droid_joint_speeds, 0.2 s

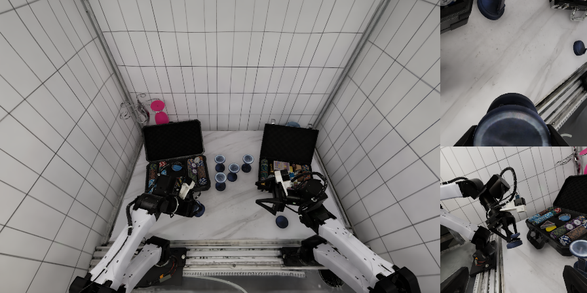R joints 19 47 20 28 -62 21, 175 -87 262, 16 99 -1, 93 -15 -34, 92. L joints -15 50 40 -56 31 -5, 161 170 148, 21 -59 -78, -35 -79 50, 61. Camera -122 66 892, 64 -1 -77, -1 -100 0

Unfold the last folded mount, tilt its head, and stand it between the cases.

[0.00, 0.00, 0.00, 0.00, 0.00, 0.00, 0.00, -0.36, 0.05, 0.00, 0.46, 0.08, -0.55, 0.79]
